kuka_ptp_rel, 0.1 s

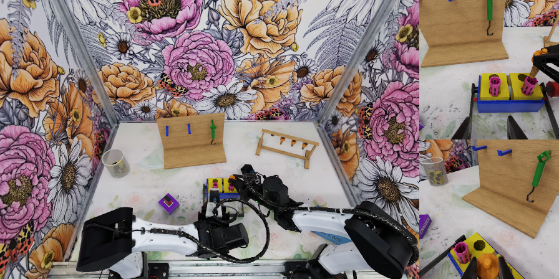R joints 40 82 25 42 -5 -1, 291 -33 149, 67 69 -26, 72 -69 1, 20. L joints -79 86 43 -18 -67 -59, 204 48 139, 94 -1 -35, -1 -100 -1, 34. Camera -134 67 880, 65 -1 -76, -1 -100 0

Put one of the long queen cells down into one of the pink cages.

R: PTP_REL {A1 -0.01, A2 0.28, A3 -0.12, A4 0.50, A5 -0.02, A6 0.04}
R: GRIP(9.4)
L: GRIP(33.8)
